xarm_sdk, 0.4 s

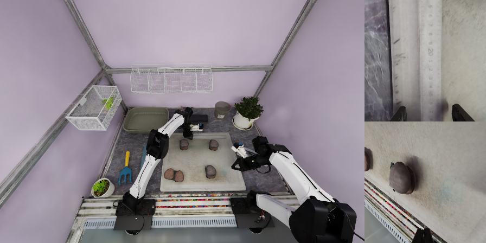R 169 -232 116, 4 55 -84, 26 -81 -52, 0. L 437 -11 29, -5 -35 -93, -100 1 6, 48. Camera -52 57 795, 63 0 -77, -1 -100 -1
right.set_servo_cartesian([169.1, -232.5, 116.1, -148.0, -10.1, 11.3])
right.set_gripper_position(0)
left.set_servo_cartesian([437.5, -10.9, 28.6, 176.6, -20.7, -89.2])
left.set_gripper_position(459)

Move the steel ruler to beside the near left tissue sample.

left.set_servo_cartesian([438.5, -26.0, 21.9, 178.2, -24.7, -89.8])
left.set_gripper_position(460)
